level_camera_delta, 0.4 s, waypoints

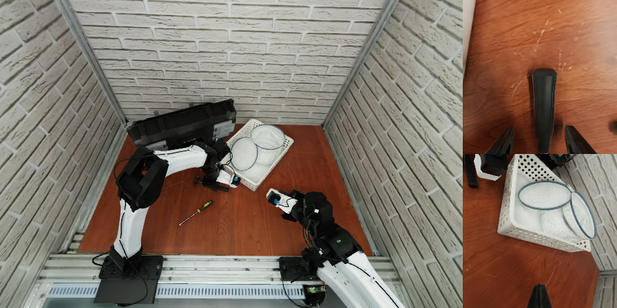R 205 655 335, -31 46 83, 45 -70 56, 0. L -42 786 444, 16 99 5, -29 10 -95, 49. Camera 816, 2 79 62, 100 -3 0

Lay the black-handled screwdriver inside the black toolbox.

R500500500500500500500 L499513496500501501501
